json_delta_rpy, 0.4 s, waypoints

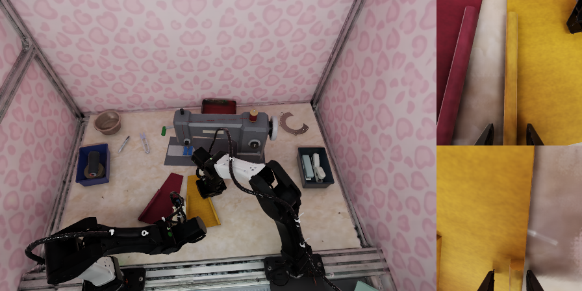R 280 -21 20, -6 21 -98, 30 -93 -22, 29. L 171 66 22, 54 -10 -83, -4 -99 10, 30. Camera -137 -36 998, 55 -4 -83, -7 -100 0

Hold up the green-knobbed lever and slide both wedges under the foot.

{"left": {"position": {"x": 24.9, "y": 5.4, "z": 51.2}, "rotation": {"roll": -3.9, "pitch": -1.7, "yaw": 0.5}, "grip": 0.33}}
